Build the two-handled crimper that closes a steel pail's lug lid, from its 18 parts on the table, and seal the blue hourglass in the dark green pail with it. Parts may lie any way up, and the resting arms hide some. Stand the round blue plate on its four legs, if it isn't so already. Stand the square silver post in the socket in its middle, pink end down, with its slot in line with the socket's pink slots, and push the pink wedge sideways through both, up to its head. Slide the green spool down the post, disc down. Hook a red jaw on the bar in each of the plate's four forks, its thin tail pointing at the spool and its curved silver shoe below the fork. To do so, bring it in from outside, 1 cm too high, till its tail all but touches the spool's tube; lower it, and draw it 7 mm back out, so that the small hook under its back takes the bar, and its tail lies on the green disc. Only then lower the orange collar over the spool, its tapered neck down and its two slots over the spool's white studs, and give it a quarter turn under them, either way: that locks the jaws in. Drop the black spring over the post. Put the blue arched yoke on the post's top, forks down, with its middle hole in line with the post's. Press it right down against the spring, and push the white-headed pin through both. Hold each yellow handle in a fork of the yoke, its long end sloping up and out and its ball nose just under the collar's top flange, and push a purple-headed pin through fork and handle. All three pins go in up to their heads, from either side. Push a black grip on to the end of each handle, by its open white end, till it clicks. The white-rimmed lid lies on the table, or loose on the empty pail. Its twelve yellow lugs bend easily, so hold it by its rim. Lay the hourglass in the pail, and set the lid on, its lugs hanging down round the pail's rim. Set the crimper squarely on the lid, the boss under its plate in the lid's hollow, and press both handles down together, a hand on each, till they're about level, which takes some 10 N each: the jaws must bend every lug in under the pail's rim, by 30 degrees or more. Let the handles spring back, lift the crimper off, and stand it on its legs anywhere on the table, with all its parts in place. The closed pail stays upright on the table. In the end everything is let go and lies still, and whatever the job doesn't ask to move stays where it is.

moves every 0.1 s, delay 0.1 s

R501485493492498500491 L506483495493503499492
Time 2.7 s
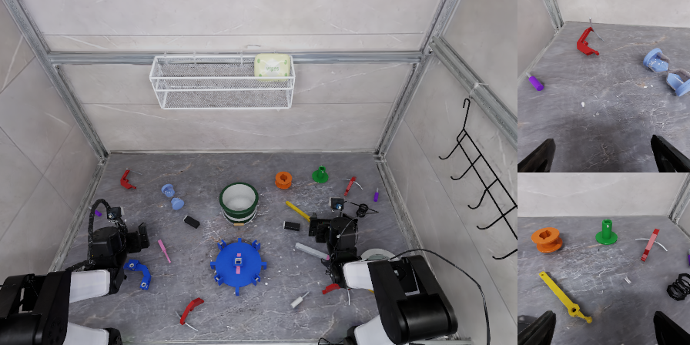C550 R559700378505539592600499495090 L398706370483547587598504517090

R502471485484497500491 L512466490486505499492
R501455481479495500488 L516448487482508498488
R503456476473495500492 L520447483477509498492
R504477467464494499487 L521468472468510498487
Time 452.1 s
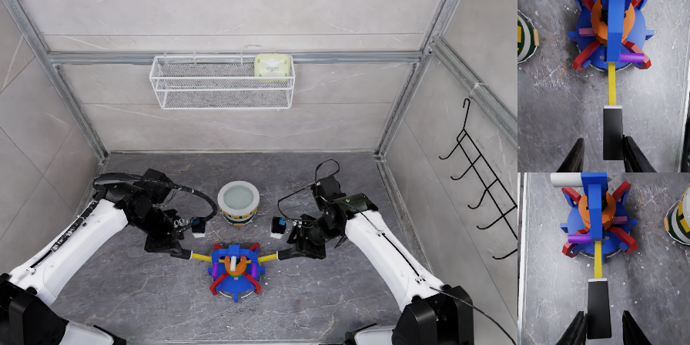C550 R523680341447585504505498600033 L450679342532595504500504400034

R520477496494512504500 L502485487501487496500
R516484498492518506500 L510496485503481493500
R513485501493521507500 L516497488506477491500
R510485504493523508500 L519497495508474490500
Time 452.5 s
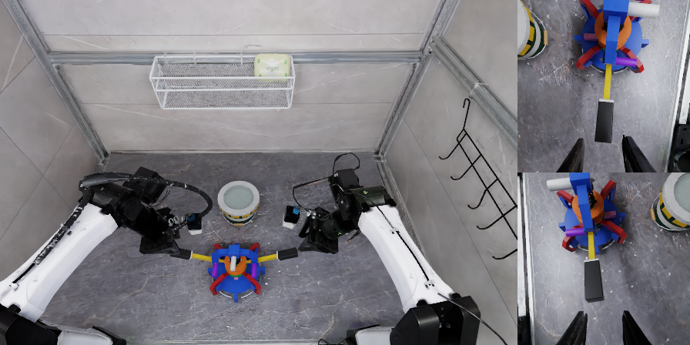C550 R530674342446584507517503598033 L450674338535593508511505401034

R509485506494525509500 L519498502510472490500
R509486508494526509500 L519499506510470490500
R509486510494526509500 L518498508511470490500
R510488511494526510500 L518496510512469490500
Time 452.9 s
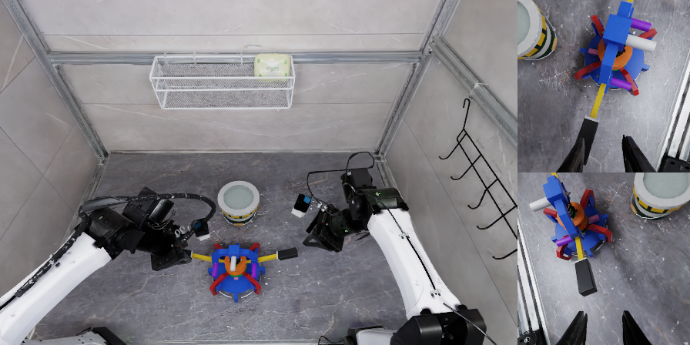C550 R534671344444581515539510591033 L457675333540589522531509405034

R510489512494526510500 L517494511513468489500
R510489512495527509500 L517494511513467489505
R510489511495527509500 L516493513514466488505
R511490511494527509500 L515492514514466487500
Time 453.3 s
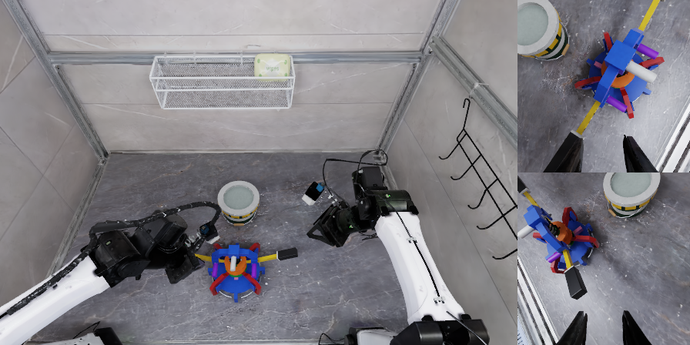C550 R538668347443578525560519578033 L465677331539584537552513416037

R512490513494527509500 L514491514515466487500
R512491513494527509500 L513490514515465486500
R512490513495527509500 L513489513515465486500
R514489514496528508500 L512492514515465486500
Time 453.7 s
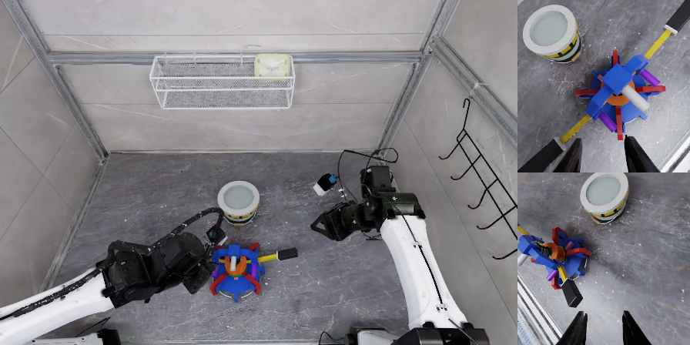C550 R541666350444576533575529559033 L471677330536576554572514432038

R515490514496528508500 L511494513514465487500
R516491515495528507500 L510494512515465487500
R517491515495528506500 L510492511515465486500
R514493512498522504500 L505487512514473488500
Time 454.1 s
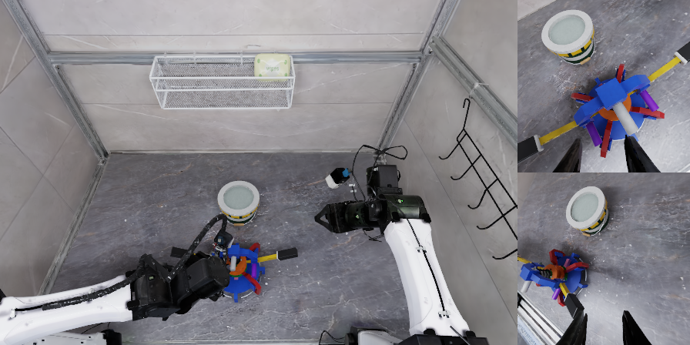C550 R544664353448575541584539537033 L478679329525570567587514453038

R514491513499521503500 L505481513514475487505
R514489513500520503500 L503481511514476488505
R514489513500519503500 L505483509513478489500
R512488511502515502500 L501488506511483493500
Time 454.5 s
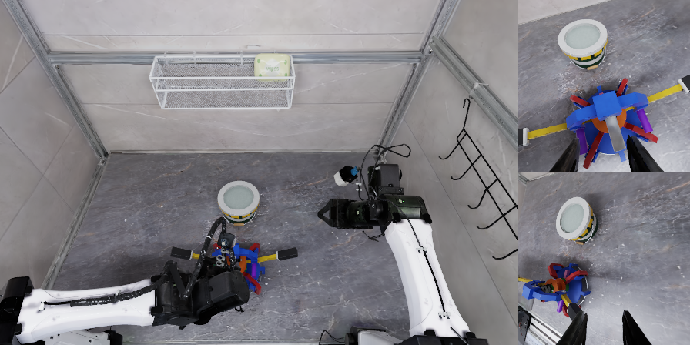C550 R546664355452575545588545519033 L482678330516562577596508473043

R509488510504510500500 L497489507510484495500
R508489508505507499500 L497487507510485495500
R507490507505505499500 L500488505510485495500
R506489507506504498500 L500490504511485496500
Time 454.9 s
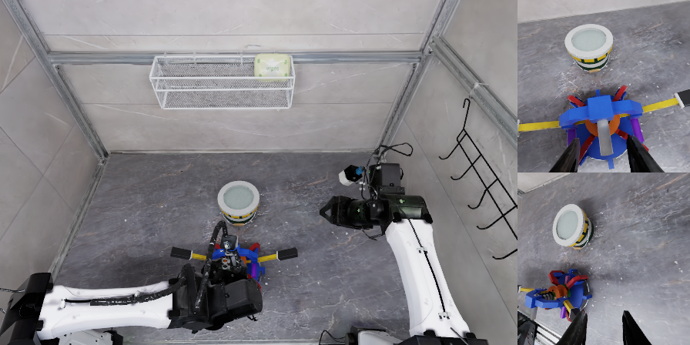C550 R547664356454576546588547511033 L484678330510559580599503485043

R506490507506504498500 L498490504510486497500
R505490506505503498500 L495490505509489498500
R504493504504502499500 L492489506509492499500
R502496503 L491488506508495500500
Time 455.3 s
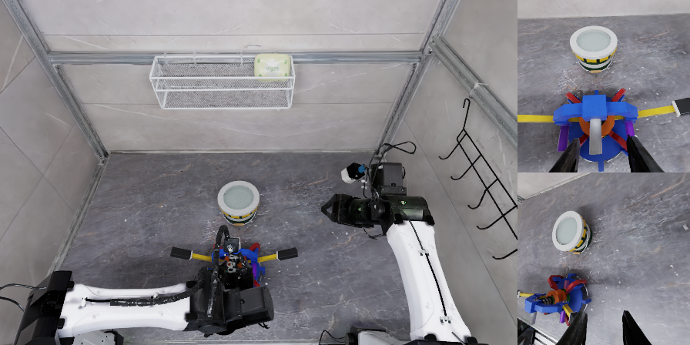C550 R549662357456574551589545510033 L486679329505556583600500494043

L493489506508496501500
L494489505507497501500
L495490505507498501500
R499502499 L497492503505498501500
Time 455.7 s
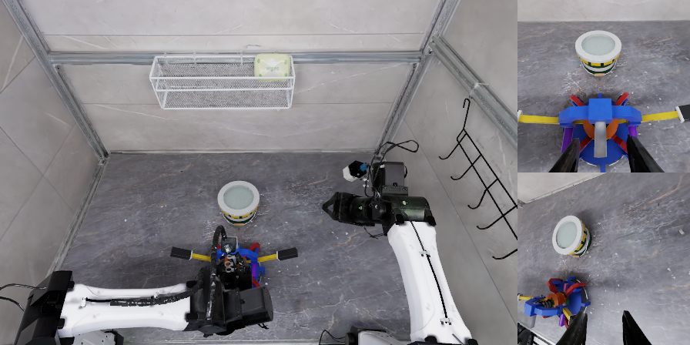C550 R549661358457574552589545510033 L485677330502554584600500497043

R499502499 L498494502503499501500
R499502499 L499497501
R499502499
R499502499
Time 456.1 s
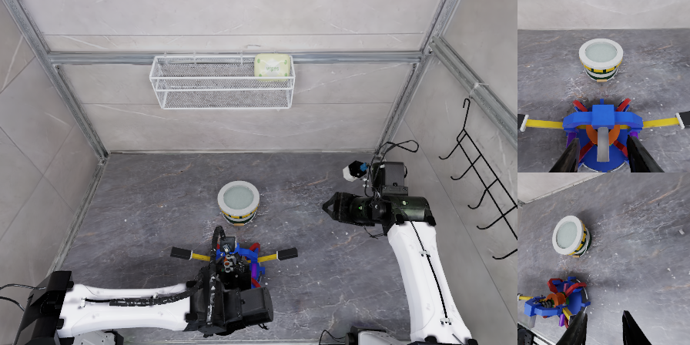C550 R549661358457574552589545510033 L484675330501550586600501499043

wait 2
L500505507
L500508513
L501511516500501500500
L500512516
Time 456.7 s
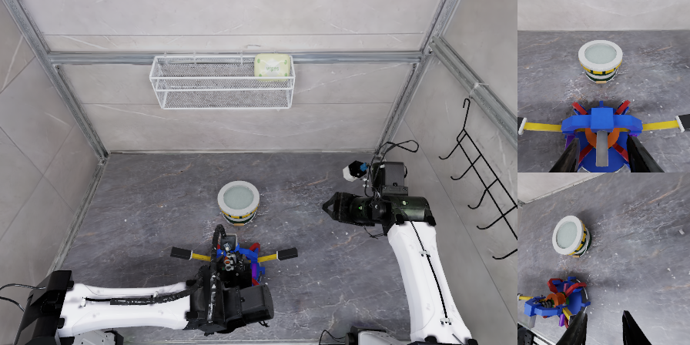C550 R549661358457574552589545510033 L485676332501550587600501499043

L502510512
L504508509
L503509508498502498500
L502510508498502498500
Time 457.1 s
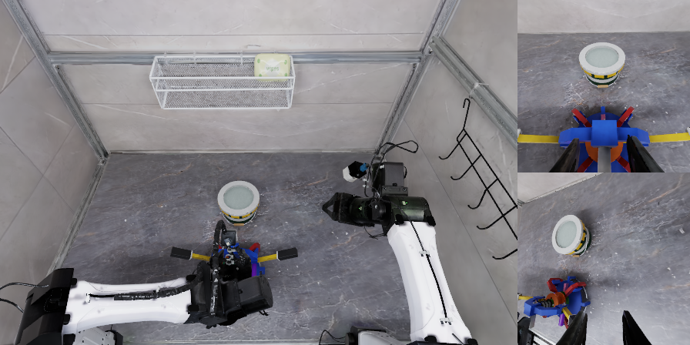C550 R549661358457574552589545510033 L484677336500548588600501499043

L502511509498501499500
L502509508498501499500
L503507505498502498500
L502509503497502499500
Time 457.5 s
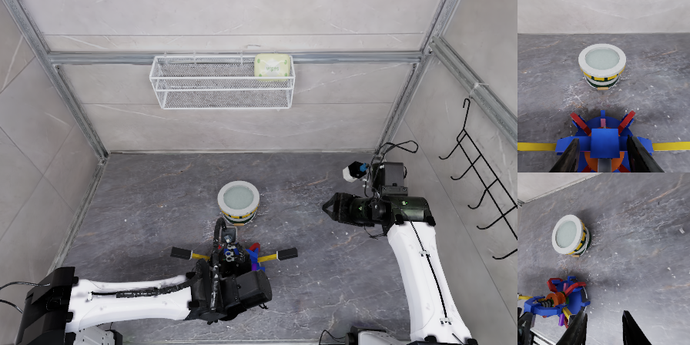C550 R549661358457574552589545510033 L484678339500548588600501499043

L502509501497502500500
L501507501497501499500
L501507501497501499500
L501507501497501499500
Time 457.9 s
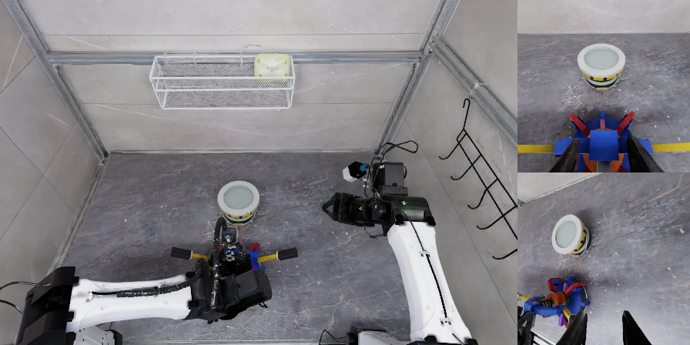C550 R549661358457574552589545510033 L485679339501548588600501499043

L501507500
L501505500
L501503499
L500501500
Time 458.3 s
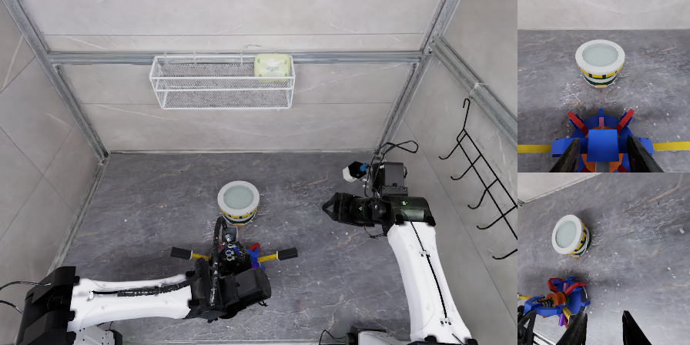C550 R549661358457574552589545510033 L485680339502550587600500498043

hold
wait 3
L499500500500500501495
L499500500500500501495
L499500500500500500495
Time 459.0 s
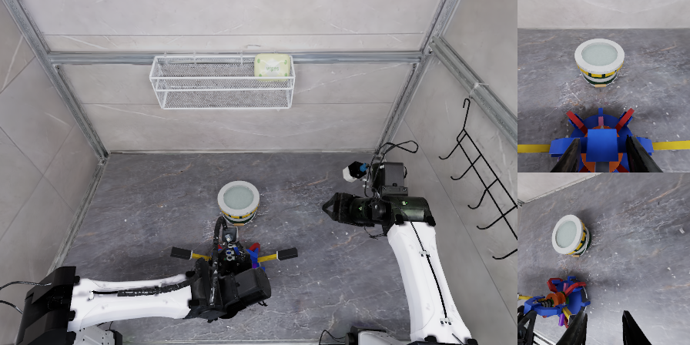C550 R549661358457574552589545510033 L485680339502550586600500498040

L499500500500500500495
L500500500500500500495
L500499500500500500495
L500499500501500500495
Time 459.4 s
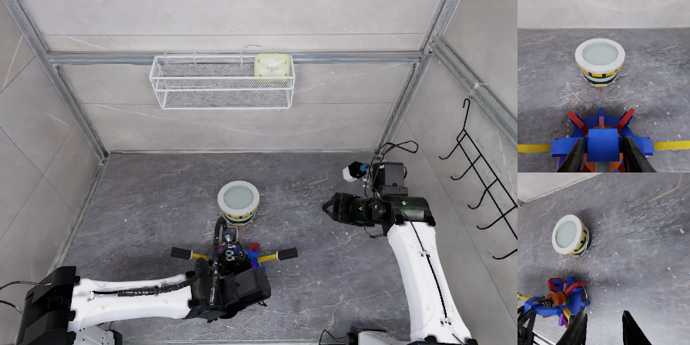C550 R549661358457574552589545510033 L485681339502550586600500498034

L500499500501500500495
L500499500500500500495
L500499500500500500495
L500499500500500500495
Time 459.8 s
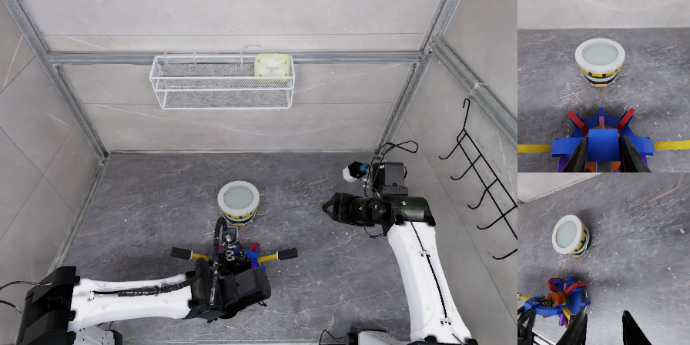C550 R549661358457574552589545510033 L485681339502550586600500498028

L500499500500500500495
L500499500500500500507
hold
hold
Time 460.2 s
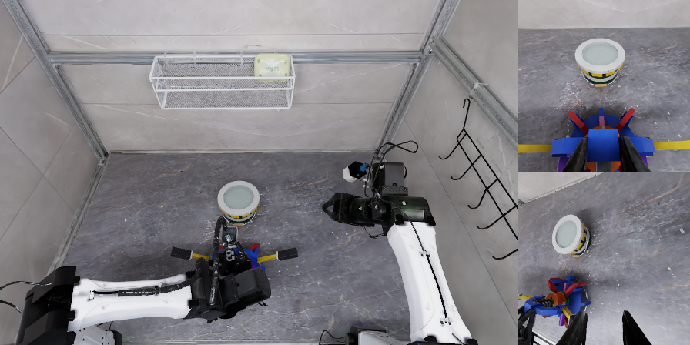C550 R549661358457574552589545510033 L485681339502550586600500498028

hold
L501495501500500500490
L501491502
L501487503
L501483504
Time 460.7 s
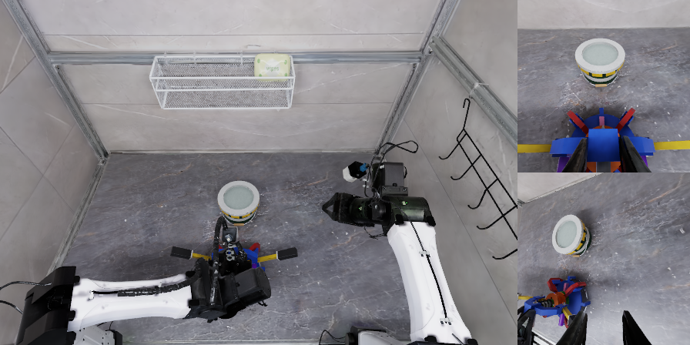C550 R549661358457574552589545510033 L485681339502551586600501498028

L501484504
L501484504
L501484504504499498490
L501484504504499498490
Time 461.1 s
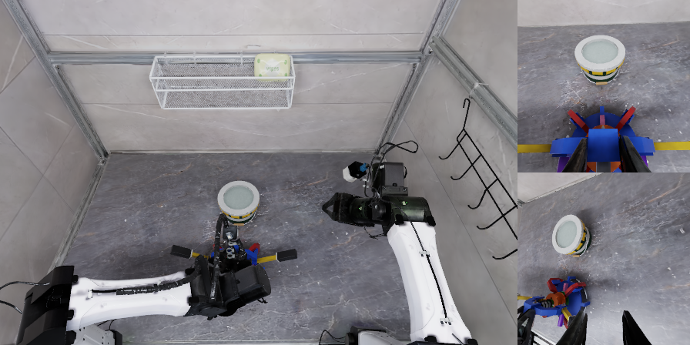C550 R549661358457574552589545510033 L484681339502553585600502497028

L501484504504499498490
L501484504504499498490
L501484504504499497490
L502484504504499497490
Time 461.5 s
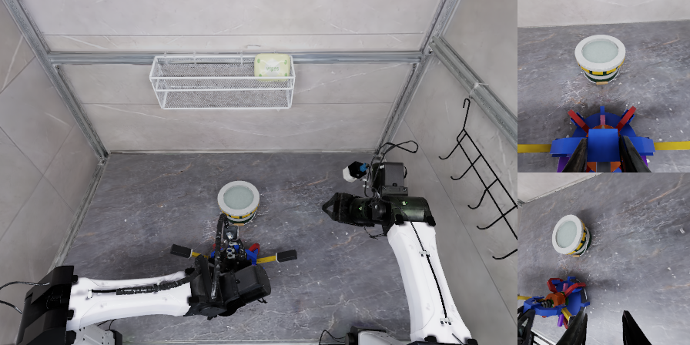C550 R549661358457574552589545510033 L484680339501554584600503496028

L502485504504498496490
L503485504504498495490
L502487504504498495490
L502489503504498495490
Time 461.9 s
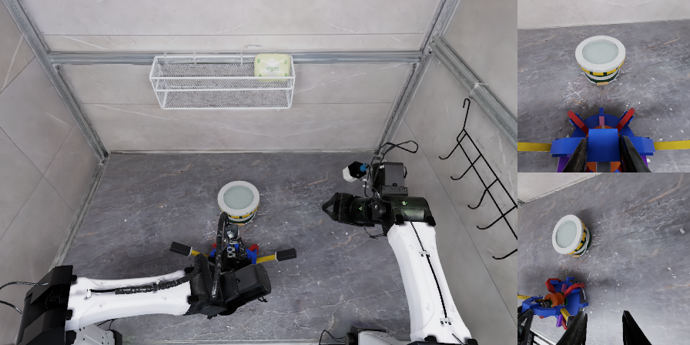C550 R549661358457574552589545510033 L484680339501554584600504496028

L501490503504498496490
L501490503504498496490
L501490503504498496490
L501491503504498496490
L500492502503499497490
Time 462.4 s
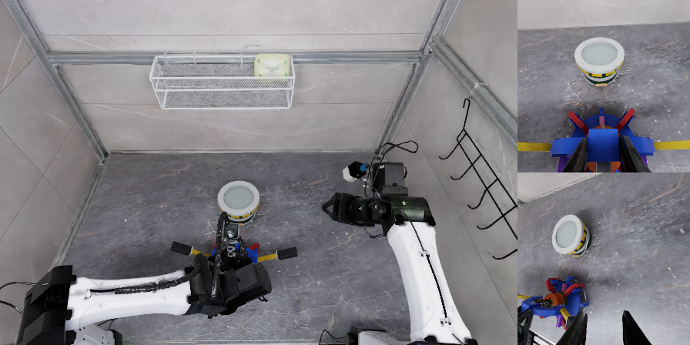C550 R549661358457574552589545510033 L485679340502553585600503496028

L499494501502499498490
L499496500
hold
hold
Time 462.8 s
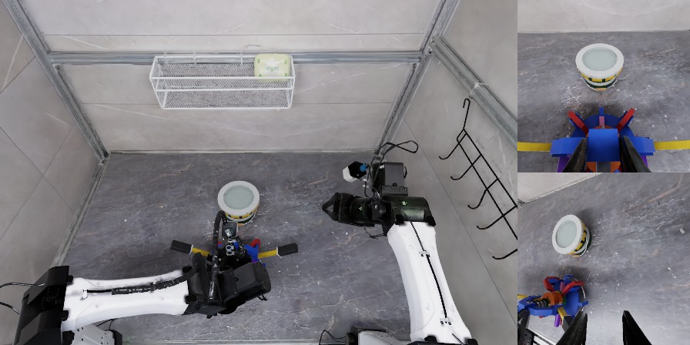C550 R549661358457574552589545510033 L485677340502550586600500497028

L500502499
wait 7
L500492497
L500483494
L500469495
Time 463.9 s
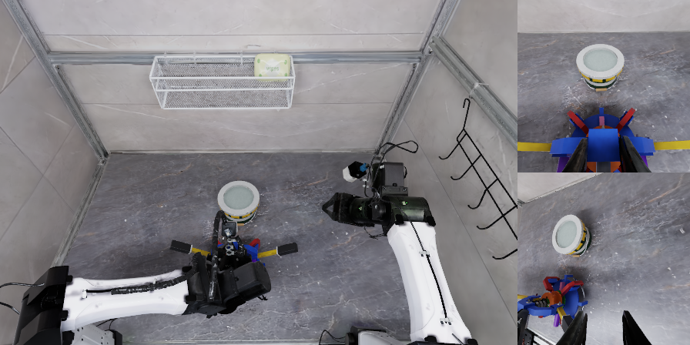C550 R549661358457574552589545510033 L485676340501550586600500498028

L500460496
L497457497
L494459497
L492468498499501504490
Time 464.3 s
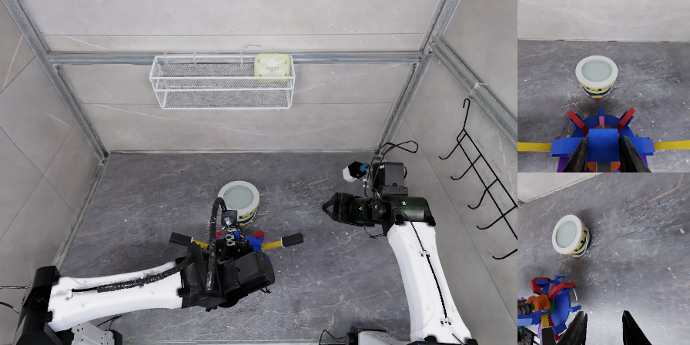C550 R549661358457574552589545510033 L487664340503550586600497498028

L492476498499501505490
L492488513499501505490
L494496528499501505490
L496501529499501505490
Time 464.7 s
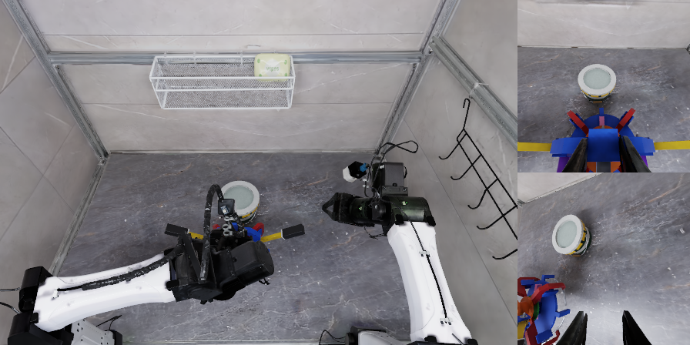C550 R549661358457574552589545510033 L485654341503550587600498498028

L500502535499503503490
L508503536498505501490
L514505529497507499490
L516506534497507498490
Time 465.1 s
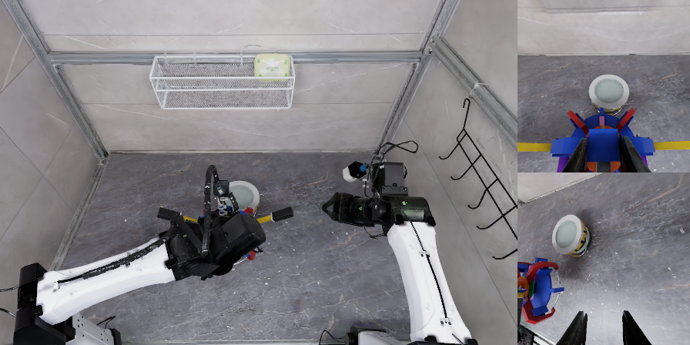C550 R549661358457574552589545510033 L480652352497549587600503502028

L519508538497508498490
L522509534497508497490
L523508538498508497490
L524506540498509496490
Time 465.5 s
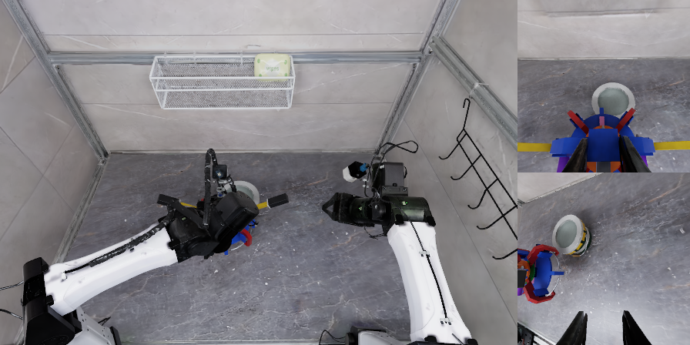C550 R549661358457574552589545510033 L478653363495549587600505503028

L525504535498509495490
L524502540499509494490
L524502542500510494490
L524502537500510494490
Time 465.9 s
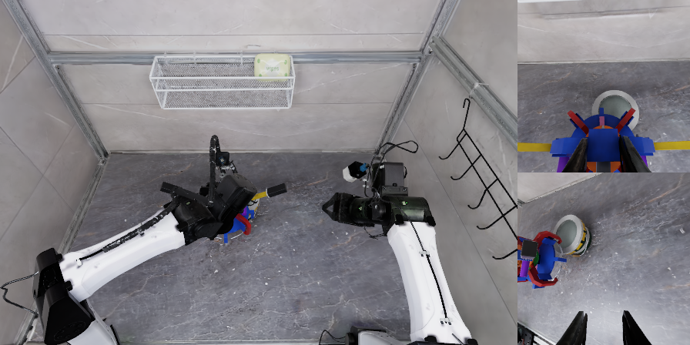C550 R549661358457574552589545510033 L478654373494551586600506503028

L524501539500510494490
L525500537500510494490
L526499537501510493490
L525499528501510492490
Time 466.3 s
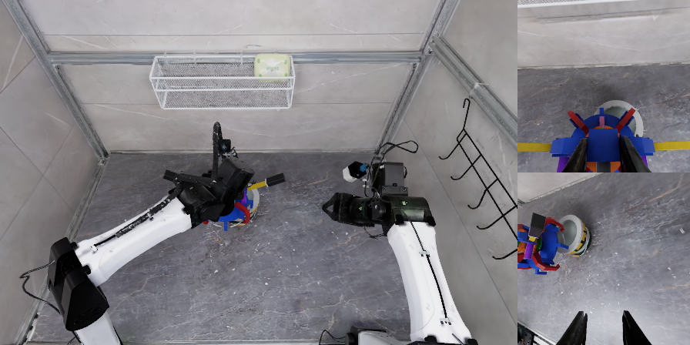C550 R549661358457574552589545510033 L478654384494552585600507503028

L525499525501510492490
L525498523501510492490
L526497524501510492490
L524498522501510492490
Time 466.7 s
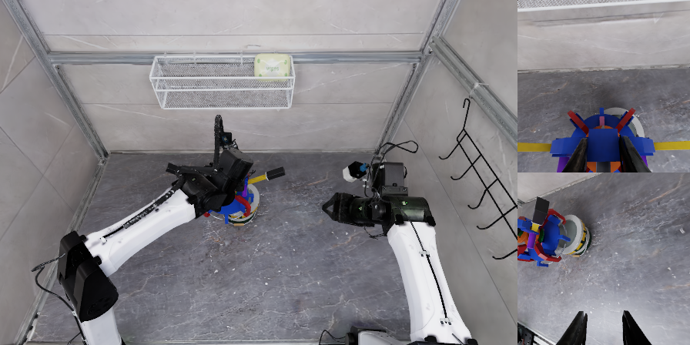C550 R549661358457574552589545510033 L478655389495552585600507502028

L523499520501509493490
L522500518501509493490
L523499518501509493490
L523499518501510493490
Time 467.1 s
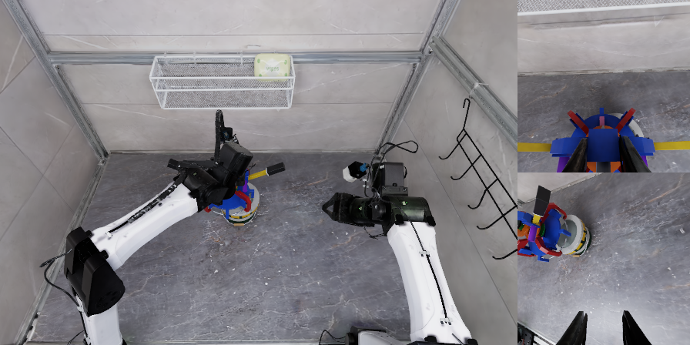C550 R549661358457574552589545510033 L478655393495552585600507502028

L522499517501510492490
L522499514501509493490
L522500511502509493490
L523499510502509492490
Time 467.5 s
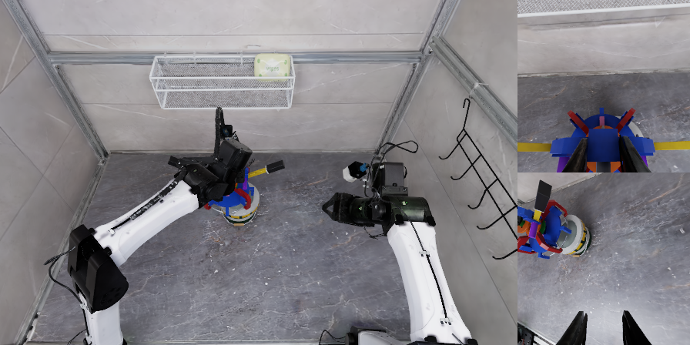C550 R549661358457574552589545510033 L478655395495553585600507501028

L523499509502509492490
L523499509502509492490
L523499509502509492490
L522498509502508492490
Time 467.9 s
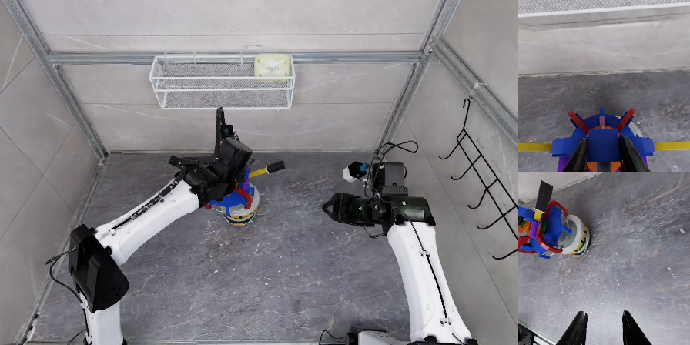C550 R549661358457574552589545510033 L479655396496553585600507500028

L519497508502507493490
L515494506502505493490
L510491504503504494490
L506489503503502495490
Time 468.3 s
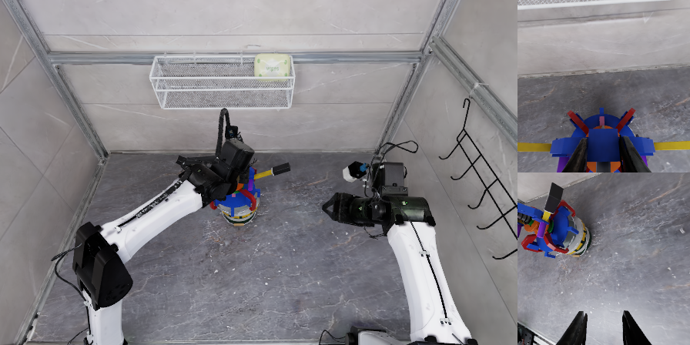C550 R549661358457574552589545510033 L483657397502554584600504495028

L503490502503501497490
L500492500
L499494500
L498496499
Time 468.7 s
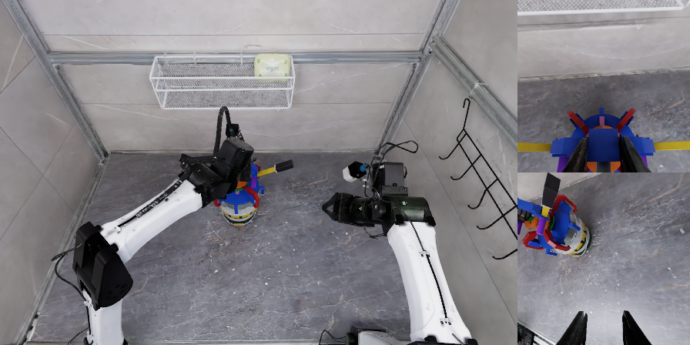C550 R549661358457574552589545510033 L484656398505552585600501493028

L498496499
L498497499
L498497498
L499497498
L499497498
L499497499
L499497499
L499497499
L499497499
L499497499
L499497499
L498501498
L498504498
L498507498500499499490
L498510498
L498512498
L497514497
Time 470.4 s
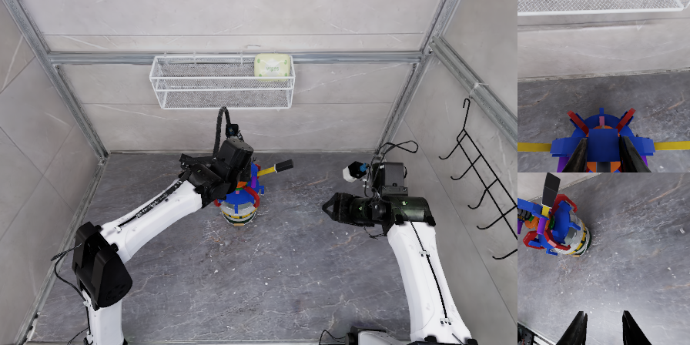C550 R549661358457574552589545510033 L484656398505551586600501493028

L497511497
L498507498
L498503498
L498502498
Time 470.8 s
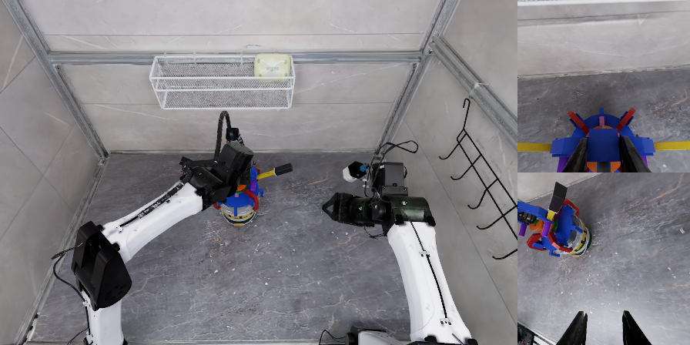C550 R549661358457574552589545510033 L484659398505552585600502493028

L498502498
L498503498
L498503498
L499503499
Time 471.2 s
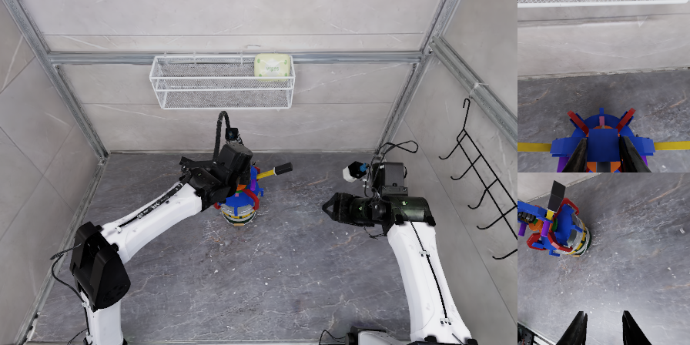C550 R549661358457574552589545510033 L484659398505552586600501493028

L499503500
hold
hold
hold
